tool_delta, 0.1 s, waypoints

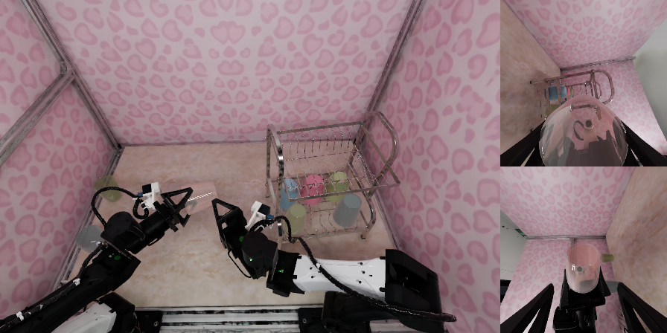R -97 608 352, -59 2 81, 2 100 -1, 86. L -180 605 396, 72 -6 69, 6 -99 -15, 81. Camera 875, -2 76 64, 100 2 0

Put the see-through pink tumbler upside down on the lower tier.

R502498543500500499508 L499499500501499500460
